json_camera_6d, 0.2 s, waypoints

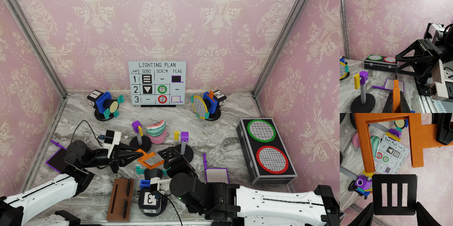R 14 142 682, -32 -55 77, -47 -62 -63, 59. L -102 135 680, 99 -11 -1, 7 68 -73, 8. Camera 879, 1 -63 -77
{"right": {"position": [0.014, 0.142, 0.682], "rotation": [-0.825, 0.561, 0.065, -0.469, -0.615, -0.634], "gripper": 0.059}, "left": {"position": [-0.102, 0.135, 0.680], "rotation": [-0.087, -0.724, -0.685, 0.073, 0.681, -0.729], "gripper": 0.008}}

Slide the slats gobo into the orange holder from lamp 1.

{"right": {"position": [0.008, 0.146, 0.684], "rotation": [-0.833, 0.549, 0.064, -0.462, -0.627, -0.628], "gripper": 0.017}, "left": {"position": [-0.102, 0.134, 0.680], "rotation": [-0.086, -0.724, -0.685, 0.072, 0.681, -0.729], "gripper": 0.000}}
